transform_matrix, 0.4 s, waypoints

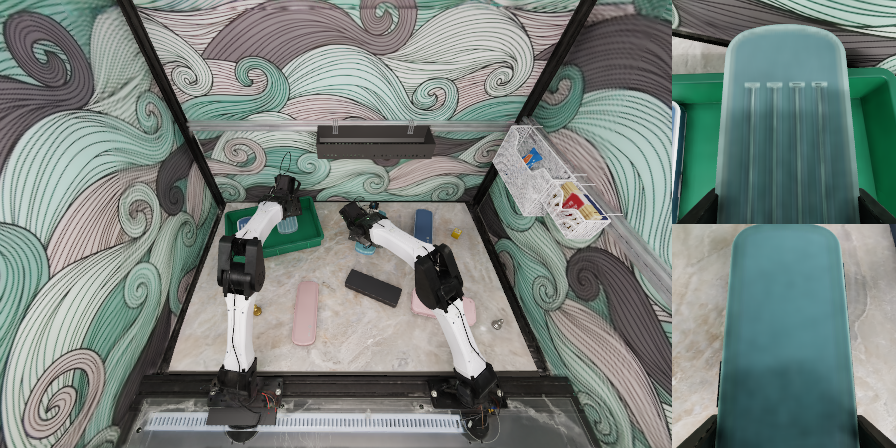R 495 -65 92, 56 -23 -80, -34 -94 2, 74. L 589 257 133, 64 17 -75, 25 -97 -1, 74. Camera -128 50 895, 65 1 -76, 1 -100 -1
right matrix: 0.753 -0.343 0.562 0.495 -0.260 -0.939 -0.225 -0.065 0.605 0.023 -0.796 0.092; gripper: 0.074
left matrix: 0.731 0.246 0.636 0.589 0.182 -0.969 0.166 0.257 0.658 -0.005 -0.753 0.133; gripper: 0.074

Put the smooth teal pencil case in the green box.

right matrix: 0.785 -0.164 0.597 0.514 -0.131 -0.986 -0.099 -0.015 0.605 0.000 -0.796 0.067; gripper: 0.033
left matrix: 0.698 0.275 0.661 0.604 0.200 -0.961 0.189 0.307 0.688 0.001 -0.726 0.113; gripper: 0.034
